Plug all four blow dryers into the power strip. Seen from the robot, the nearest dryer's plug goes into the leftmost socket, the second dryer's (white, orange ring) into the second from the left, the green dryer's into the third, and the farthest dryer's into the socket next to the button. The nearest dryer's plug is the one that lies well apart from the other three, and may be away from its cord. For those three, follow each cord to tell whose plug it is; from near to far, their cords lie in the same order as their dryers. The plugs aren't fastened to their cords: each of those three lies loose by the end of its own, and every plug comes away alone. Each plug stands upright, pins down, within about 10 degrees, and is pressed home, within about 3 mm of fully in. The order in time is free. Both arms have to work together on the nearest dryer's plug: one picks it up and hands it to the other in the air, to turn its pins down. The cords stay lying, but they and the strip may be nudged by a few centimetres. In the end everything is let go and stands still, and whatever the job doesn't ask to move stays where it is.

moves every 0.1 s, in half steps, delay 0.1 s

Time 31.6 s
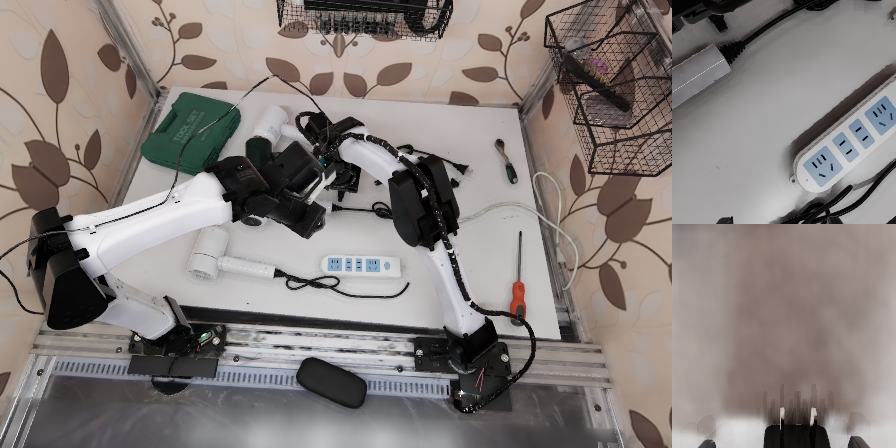C562 R503705384504599516599499485055 L489666338536590524577487437040

R504504502
hold
R500504498
R500502498
R500502496
hold
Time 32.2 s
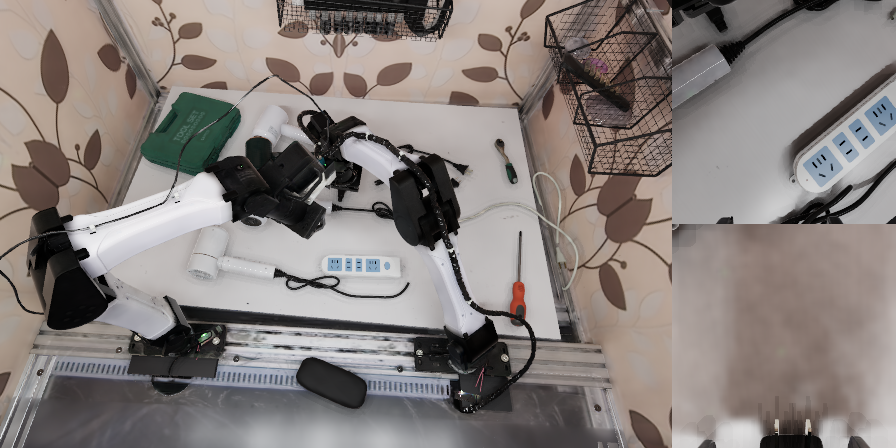C562 R503705385503599516599499484055 L489666338536590524577487437040

hold
R502500498498500498464
R502500498498500498464
R502500498498500498481
R500500500500500500492
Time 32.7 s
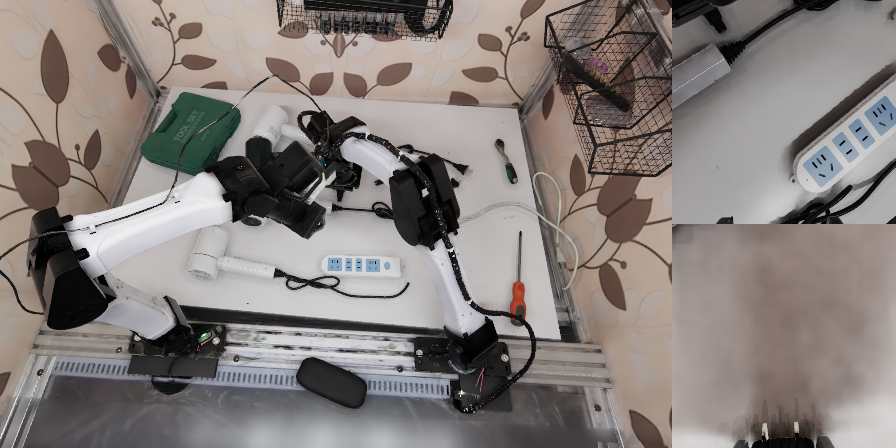C562 R503705385503599516599499484027 L489666338536590524577487437040

R500498500500500500492
R500500500500500500492
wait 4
R476476511509508512490 L523484515505486482500
R453452524519516525490 L545466530512474463500
R450420508524530545490 L557458527514466445500
R452386490527542561490 L555458520513460435500
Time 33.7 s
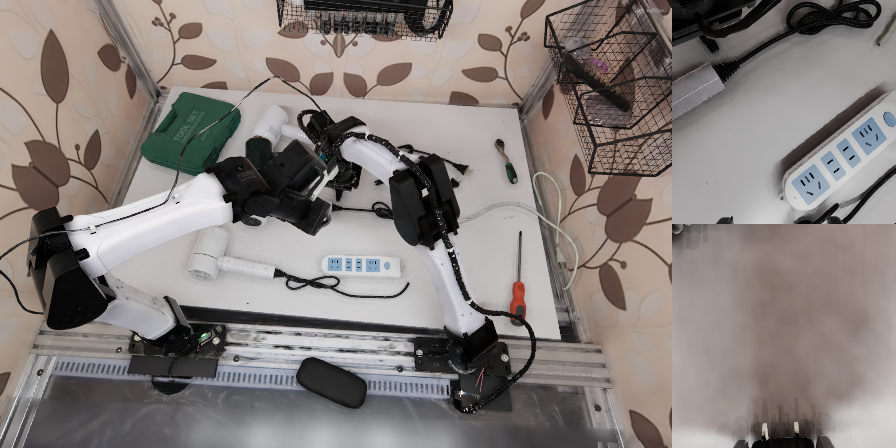C562 R502705386501599517598503480027 L494664340542586529579481441040

R474374461519554573490 L544460510511460431500
R484370461518562581490 L542454508509462428500
R496388458512564588490 L538474510505470438500
R504406456504566588490 L535494512502476450500
R512414453496564590490 L529508517500482466500
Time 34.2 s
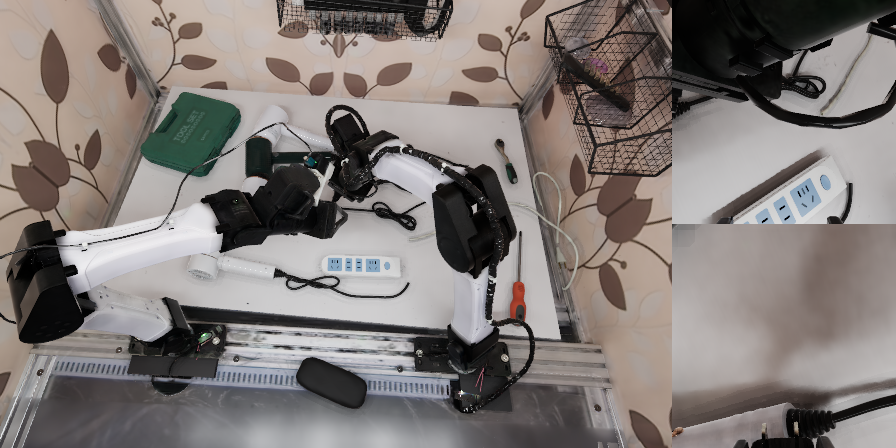C562 R503691373473593525579536451027 L502663340562567540577455455040

R510408452494560592490 L525514517501486480500
R512406443494554592490 L517510515501490488500
R515406439492548590490 L506510510502494494500
R519416443494540580490 L496508506502494496500
R522424449495532570490 L494508504
